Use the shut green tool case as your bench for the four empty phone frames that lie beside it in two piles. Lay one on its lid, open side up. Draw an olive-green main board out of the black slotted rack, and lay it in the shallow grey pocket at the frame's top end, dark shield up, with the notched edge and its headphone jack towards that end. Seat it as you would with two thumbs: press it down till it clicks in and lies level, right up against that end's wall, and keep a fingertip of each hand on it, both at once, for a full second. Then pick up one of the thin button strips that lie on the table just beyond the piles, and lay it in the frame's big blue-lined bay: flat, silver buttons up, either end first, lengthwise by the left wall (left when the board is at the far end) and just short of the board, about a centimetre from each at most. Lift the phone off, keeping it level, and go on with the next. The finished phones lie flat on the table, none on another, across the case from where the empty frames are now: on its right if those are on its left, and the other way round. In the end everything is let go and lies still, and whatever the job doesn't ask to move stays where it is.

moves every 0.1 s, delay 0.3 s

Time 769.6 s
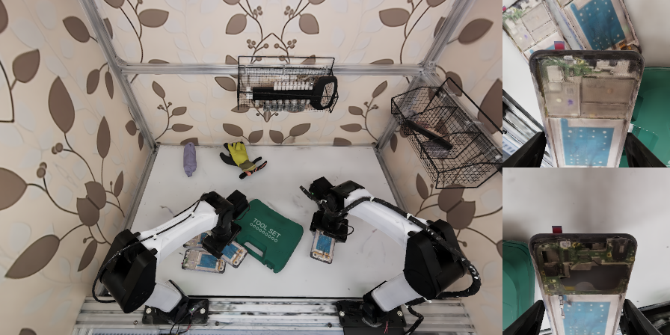C550 R568703341502600495593496463073 L480699331498600498561503579073

R571515497505477502500 L555497518501555496500
R572515497506476502500 L555498517500555497500
R573515498506475501500 L554498516500556497500
R574516498506475501500 L553498514499556498500
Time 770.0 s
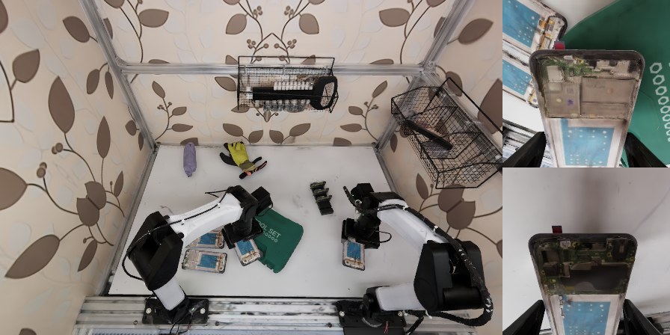C550 R593708337500600494596498471073 L495699335498600498592503539073

R565519498505476500500 L547503511499552498500
R557520500505477500500 L543507509499548499500
R535516506506480500500 L527514503499534499500
R520513510506485499500 L516518501499521499500
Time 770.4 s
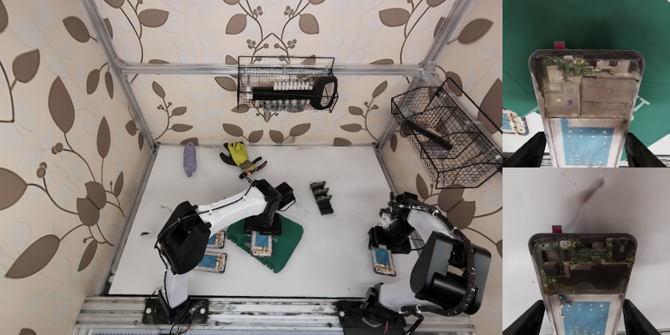C550 R617714333498600495598501481073 L511699341499600500599501488073

R509510512507489499500 L508518500499511498500
R505510510506493499500 L507518501500506498500
R501508507504496500500 L507515501499504498500
R499506505503497501500 L508511501500503498500
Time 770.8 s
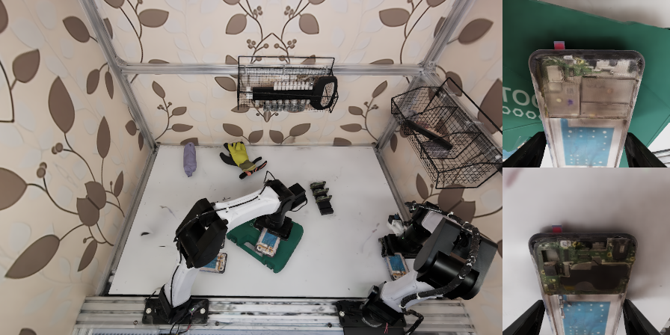C550 R628720331499600495600501495073 L517703342498600499591502458073

R499503504503498501514 L508507501500502497514
R498503502503498502508 L507505501500502497512
R497502501502498502500 L506505500500502498508
R497502501502498502500 L506504500
